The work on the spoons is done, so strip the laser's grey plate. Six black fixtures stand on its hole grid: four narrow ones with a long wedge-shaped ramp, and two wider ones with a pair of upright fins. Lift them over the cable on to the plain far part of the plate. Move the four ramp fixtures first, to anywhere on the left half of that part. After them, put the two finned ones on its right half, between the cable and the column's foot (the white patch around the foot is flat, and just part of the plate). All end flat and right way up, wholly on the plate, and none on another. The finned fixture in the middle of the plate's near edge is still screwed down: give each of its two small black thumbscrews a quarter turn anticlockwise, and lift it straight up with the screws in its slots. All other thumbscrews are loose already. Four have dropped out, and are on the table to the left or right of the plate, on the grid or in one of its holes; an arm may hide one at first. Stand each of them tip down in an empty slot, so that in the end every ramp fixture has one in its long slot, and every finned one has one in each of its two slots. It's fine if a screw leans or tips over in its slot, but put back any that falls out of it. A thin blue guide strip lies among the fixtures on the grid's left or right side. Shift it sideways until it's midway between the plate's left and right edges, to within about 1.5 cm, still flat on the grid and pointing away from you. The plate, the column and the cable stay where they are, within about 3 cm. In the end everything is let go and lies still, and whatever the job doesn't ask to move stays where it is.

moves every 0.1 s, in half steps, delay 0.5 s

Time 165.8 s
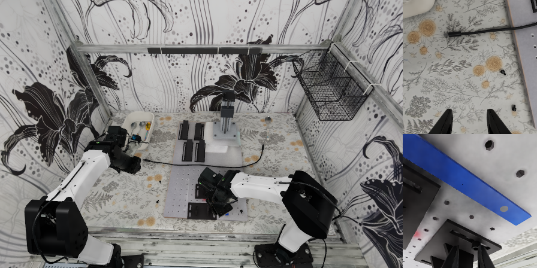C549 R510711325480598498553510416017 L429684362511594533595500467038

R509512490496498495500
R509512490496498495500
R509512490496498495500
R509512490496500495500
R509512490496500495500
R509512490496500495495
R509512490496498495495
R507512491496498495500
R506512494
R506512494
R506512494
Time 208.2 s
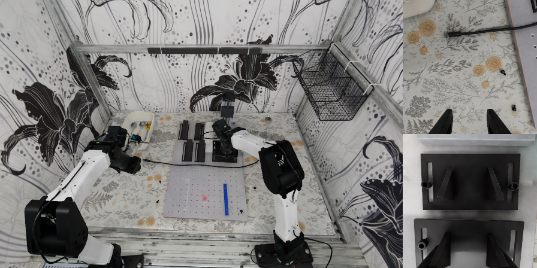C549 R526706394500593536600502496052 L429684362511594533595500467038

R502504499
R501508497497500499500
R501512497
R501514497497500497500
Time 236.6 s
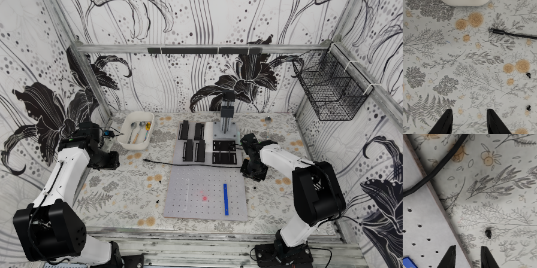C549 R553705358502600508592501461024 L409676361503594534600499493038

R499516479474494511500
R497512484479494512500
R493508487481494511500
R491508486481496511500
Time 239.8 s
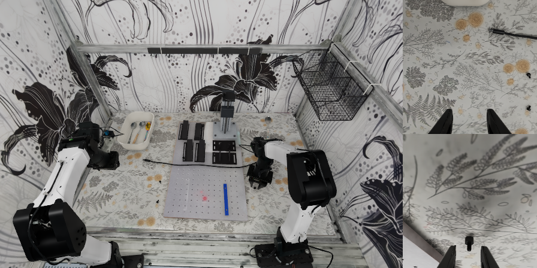C549 R558714353492598483593501463024 L409676361503594534600499493038

R502510493
R501510491
R502508493
R501506496
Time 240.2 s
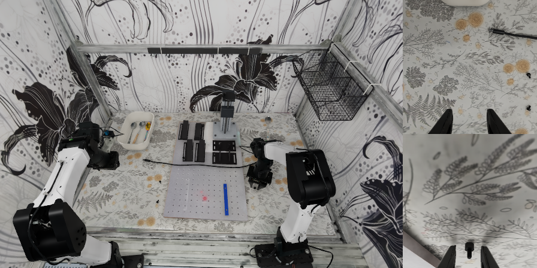C549 R558715353492598484593501463024 L409676361503594534600499493038

hold
hold
hold
R500502500500500500495
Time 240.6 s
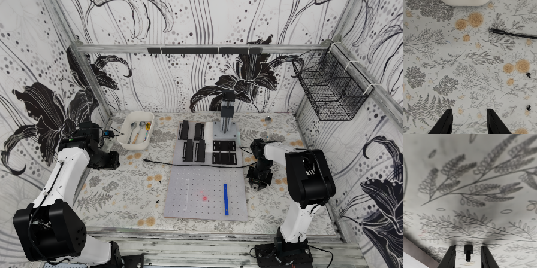C549 R558716352492598483593501463024 L409676361503594534600499493038

R500502500500500500495
R500502500500500500494
R500502500500500500494
R501502502500500500494
R500502500500500500494
R500502500500500500494
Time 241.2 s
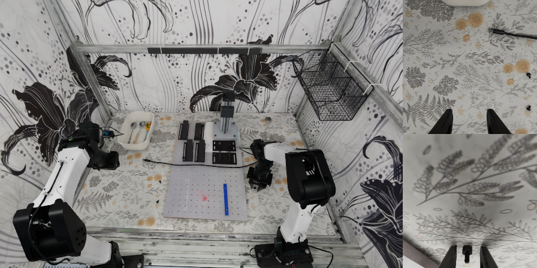C549 R558717352492598483593501463020 L409676361503594534600499493038

R500502500500500500495
hold
hold
hold
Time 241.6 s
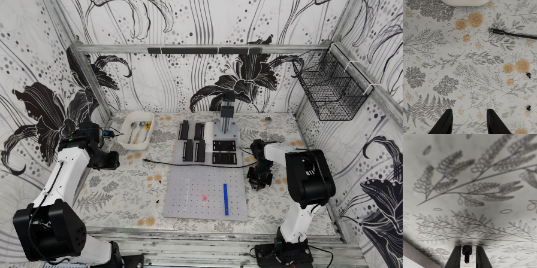C549 R558717352492598483593501463012 L409676361503594534600499493038

hold
R500496500502500499500
R500490500504500499500
R501474502509500495500
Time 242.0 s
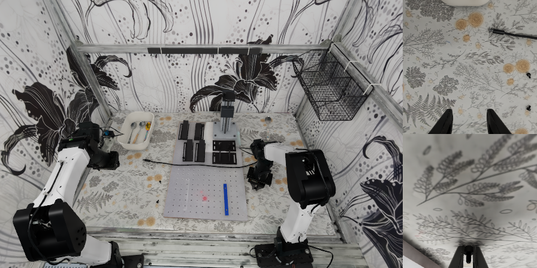C549 R558717352492598484593501463008 L409676361503594534600499493038

R501456502514502493500
R501436502524502489500
R502420506531502487500
R506428504536504483500
R509444501538506480500
R513468500543510477500
R513480508548512475500
R513484519555514474500
R513482531559516475500
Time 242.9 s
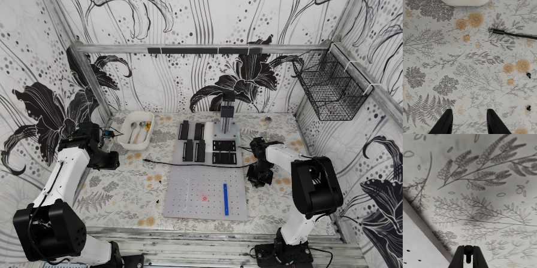C549 R557708353495600497593503463008 L409676361503594534600499493038

R513480538563518474500
R513478538565518473500
R513476538567518472500
R514472540567520474500
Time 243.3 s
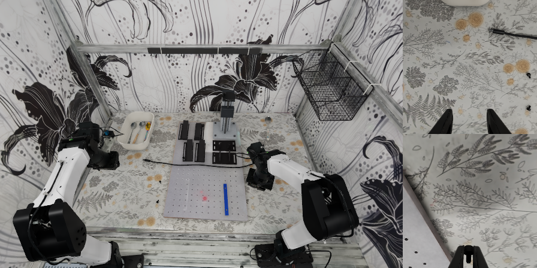C549 R558707348506599513592499462008 L409676361503594534600499493038

R515468541569520474500
R515464541570520475500
R511466538568520476500
R511470537563520480500
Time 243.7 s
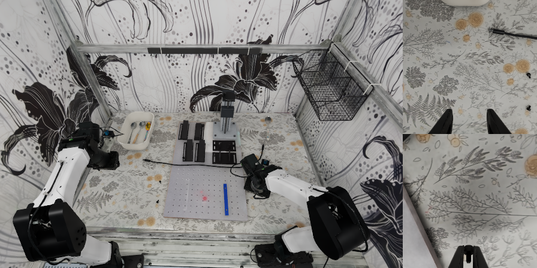C549 R558710348520592535591496459008 L409676361503594534600499493038

R510482535553518483500
R509488531545516488500
R504482528536512494500
R499480526532508499500
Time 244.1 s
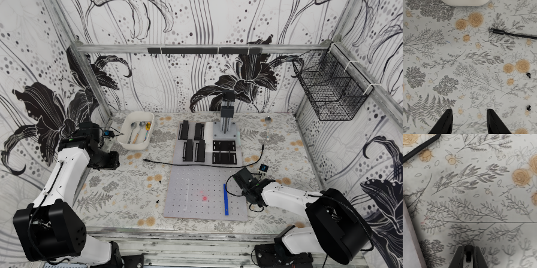C549 R560711349533577555589494455008 L409676361503594534600499493038

R497482522526506501500
R498488518519506500500
R499490515516504498500
R497492516515504499500
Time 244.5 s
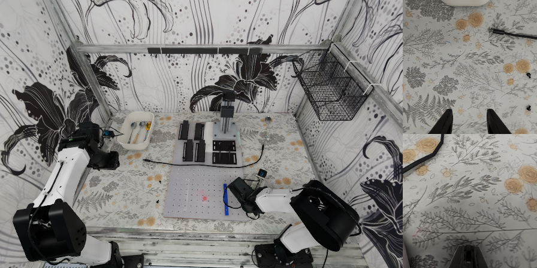C549 R561715351542565563586493450008 L409676361503594534600499493038

R498496513513504500500
R499496509511502500500
R498496505506502500500
R498498501
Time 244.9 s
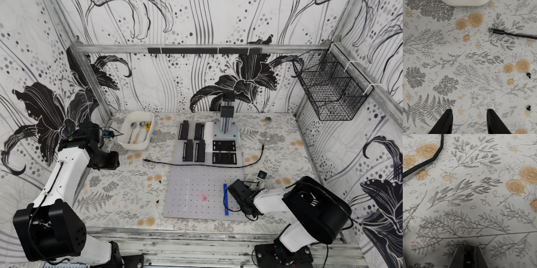C549 R561716352543562566586496448008 L409676361503594534600499493038

hold
hold
hold
hold
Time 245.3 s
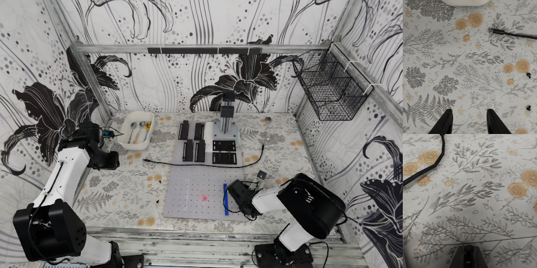C549 R561715353543559568585499447008 L409676361503594534600499493038

R498498501500498500517
R498498501500500500517
R498498501500500500510
hold
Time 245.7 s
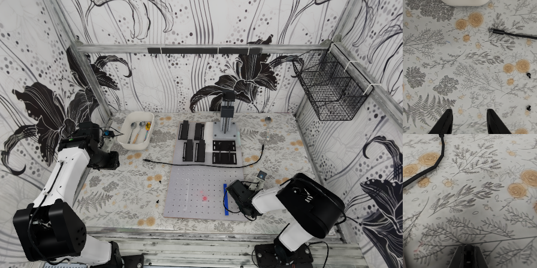C549 R561715354544558569585499447008 L409676361503594534600499493038

hold
hold
R497498503
R497498503
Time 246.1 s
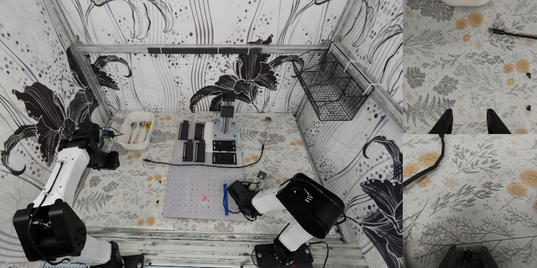C549 R561715353544558569585499447024 L409676361503594534600499493038

hold
hold
R499494503
R499488503
R499472503
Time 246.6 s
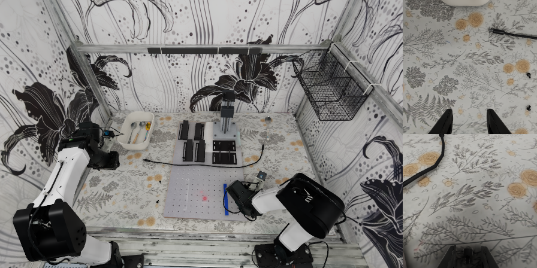C549 R561715353544558569585499447024 L409676361503594534600499493038

R499458503
R499442504501500504500
R501440504498500505500
R507452502486500509500
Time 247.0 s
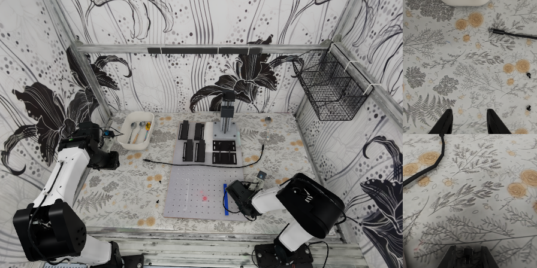C549 R561715353544558568585498447024 L409676361503594534600499493038

R510466499474500511500
R512484498465500515500
R509496495458498519500
R506504492456496524500
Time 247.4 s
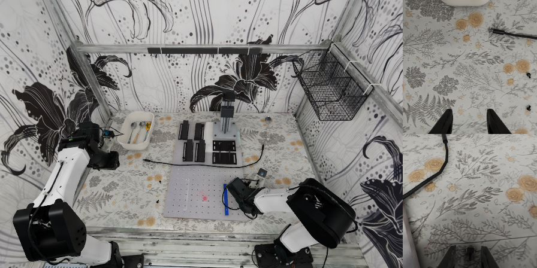C549 R560709354541560569585501448024 L409676361503594534600499493038

R503504490454494527500
R497504492453492529500
R495504493453492529500
R495506491453490529500
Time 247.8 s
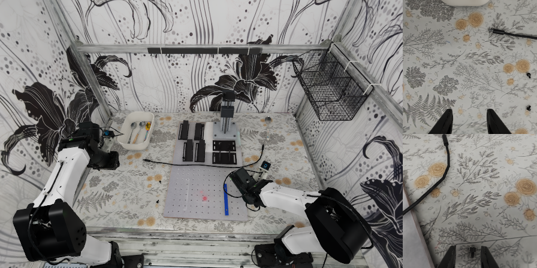C549 R561704355537572559584501446024 L409676361503594534600499493038

R494508489453490529500
R494506489453492529500
R494504489454492531500
R494502489454492531500
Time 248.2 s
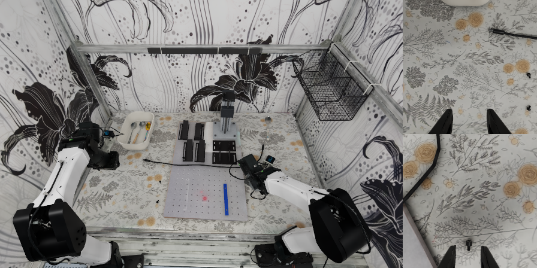C549 R562704355526588540583501444024 L409676361503594534600499493038

R495500487454492531500
R493502486454492533500
R494506483454492533500
R495510480456494530500
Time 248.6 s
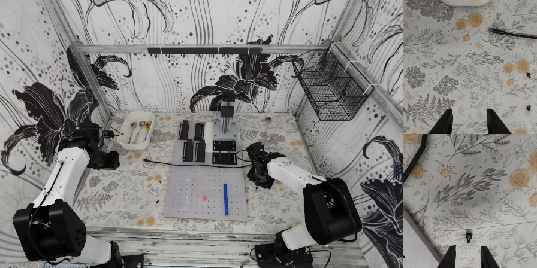C549 R562705356512598518583500445024 L409676361503594534600499493038

R495512480457494530500
R493508481466494525500
R493506481470496523500
R496506482471496521500
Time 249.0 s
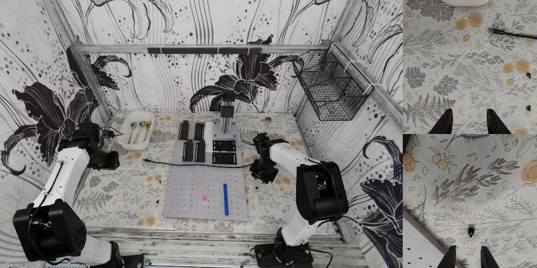C549 R562706356497600496583501445024 L409676361503594534600499493038

R497504486476498517500
R500504487481498513500
R499498485489498510500
R500496489492498507500
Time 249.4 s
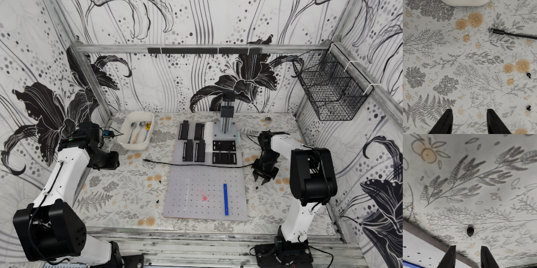C549 R561709355486596478584500446024 L409676361503594534600499493038

R501496491496498506500
R502496493
R504498494
R504498494
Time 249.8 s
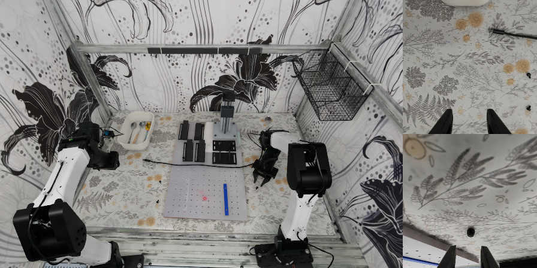C549 R561710355480593469584500446024 L409676361503594534600499493038

R504498494
R501498496
hold
hold
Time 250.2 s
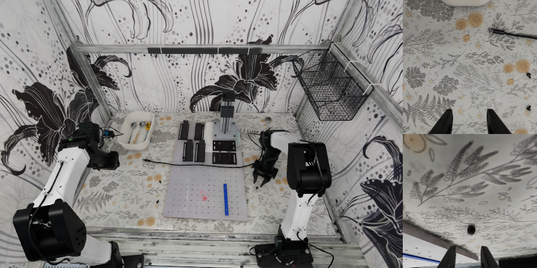C549 R561710354479592468585501447024 L409676361503594534600499493038

hold
hold
R501504502
R501508502
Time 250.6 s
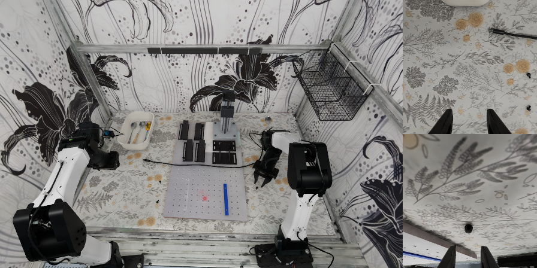C549 R561710354478592467585501447024 L409676361503594534600499493038

R501516502
R501522502
R501522502502502499500
R500524500
R499526498
R499530496
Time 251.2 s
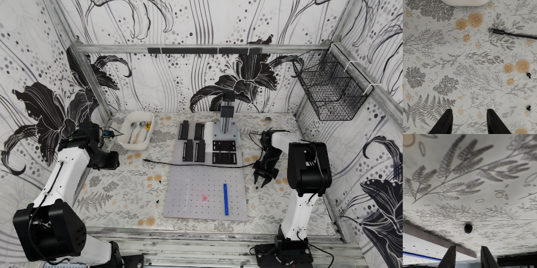C549 R561710353478591466585501447024 L409676361503594534600499493038

R499526496
R499524496
R499520498
R499518498
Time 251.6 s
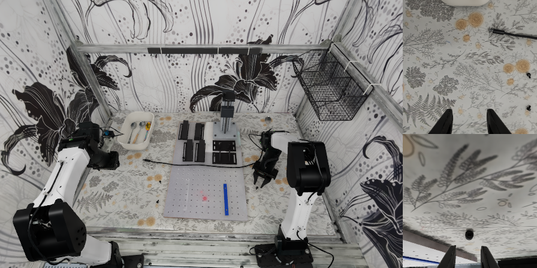C549 R561712354478592467585501447024 L409676361503594534600499493038

R501514496
R500512494
R500510494
R500510494
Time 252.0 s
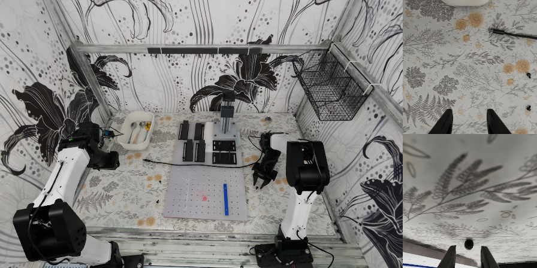C549 R561715354478592467585501447024 L409676361503594534600499493038

R499506496
hold
hold
hold
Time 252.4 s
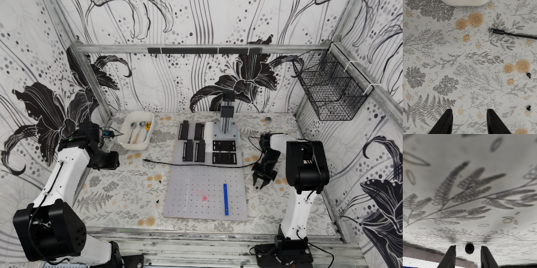C549 R561716354478592467585501447024 L409676361503594534600499493038

R501502502500502500495
R501502502500502500495
R501502502500500500494
R501502502502500499494
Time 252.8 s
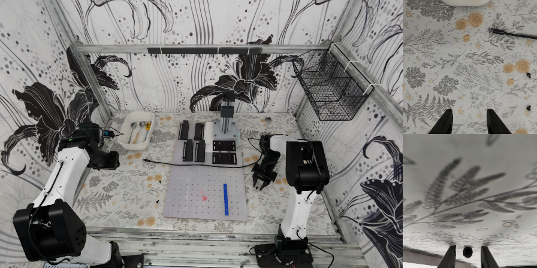C549 R561716353478592467585501447024 L409676361503594534600499493038

R501500502502500499494
R503500501502500499494
R503502501501500497495
R503502503501498497495
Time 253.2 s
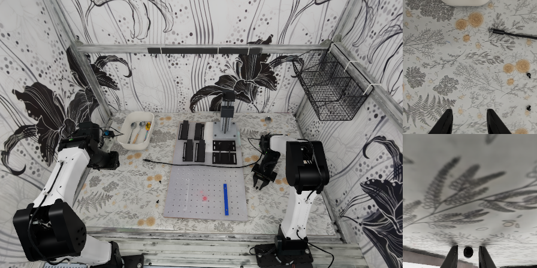C549 R561716353477591467584501446019 L409676361503594534600499493038

R501500504502498499495
R503500503502500499495
R503500503502500499495
R501500504502500499495
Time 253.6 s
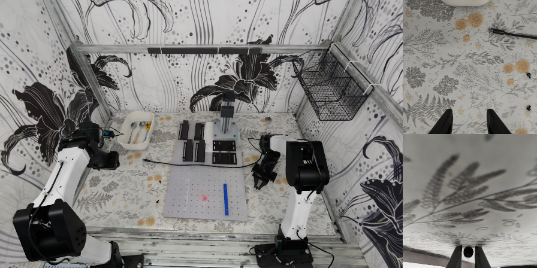C549 R561716353477591466584501446010 L409676361503594534600499493038

R501496504505498496507
R501490504507498495500
R503472503516500490500
R504454505522500484500
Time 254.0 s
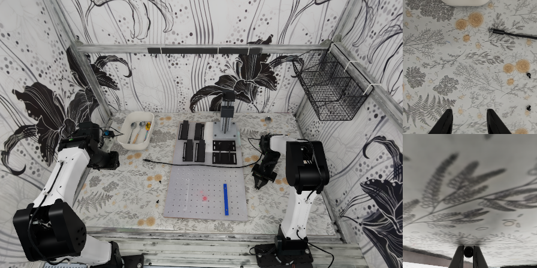C549 R561716353477591466584501446008 L409676361503594534600499493038

R497434510533498478500
R488422515539498473500
R469432521543496472500
R455446529543496472500
R441466538539496473500
